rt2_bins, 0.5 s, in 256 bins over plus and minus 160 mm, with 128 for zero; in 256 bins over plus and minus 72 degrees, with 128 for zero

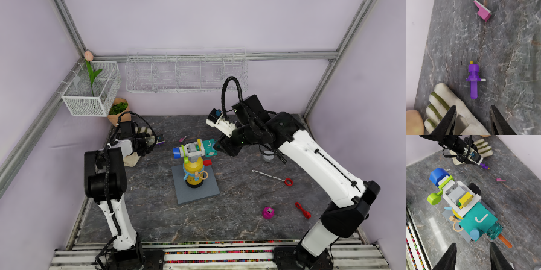R 303 1 327, 34 57 -75, 85 -53 -1, 41. L 505 313 65, 61 -29 -74, -79 -26 -55, 38. Camera -110 67 878, 63 -2 -77, -2 -100 0

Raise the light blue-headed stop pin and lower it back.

0 132 134 120 127 128 128 140 128 128 128 128 128 128 153
